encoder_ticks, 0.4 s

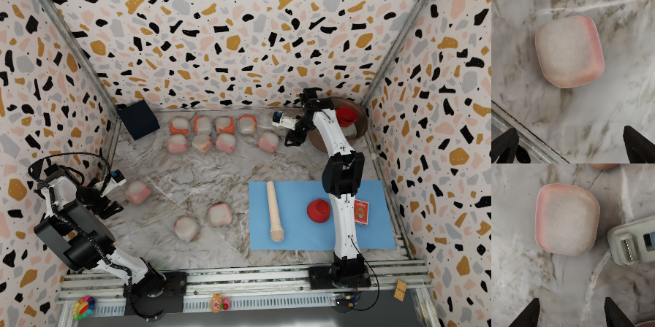R joints 7 146 141 -74 -19 -58, 521 -189 83, 14 34 -93, 92 -40 -1, 59. L joints 41 101 72 -60 20 89, 277 471 85, 25 -25 -94, -74 -67 -2, 93. Camera -89 21 978, 49 -3 -87, -4 -100 1
2124,3710,3651,1203,1836,1391,59,2517,3196,2863,1371,2280,3065,93

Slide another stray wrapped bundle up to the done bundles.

2124,3710,3651,1203,1836,1391,60,2517,3199,2868,1356,2293,3071,94
